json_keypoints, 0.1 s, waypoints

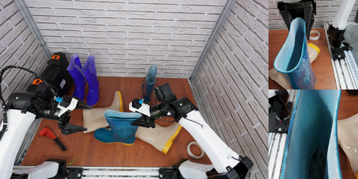R 181 -60 297, -5 83 -55, 100 2 -7, 37. L 153 133 364, -2 -96 -29, -100 3 -2, 90. Camera -111 -42 868, 64 -3 -77, 0 -100 4
{"right": {"points": [186.8, -160.0, 362.5, 152.4, -60.3, 298.6, 208.9, -59.3, 294.8]}, "left": {"points": [155.2, 247.7, 399.3, 98.0, 134.5, 363.4, 207.5, 131.5, 365.3]}}

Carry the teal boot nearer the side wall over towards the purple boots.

{"right": {"points": [175.5, -159.3, 376.3, 153.6, -54.1, 322.1, 173.5, -51.9, 321.8]}, "left": {"points": [153.6, 247.6, 400.1, 97.0, 133.9, 363.8, 207.3, 132.2, 364.9]}}
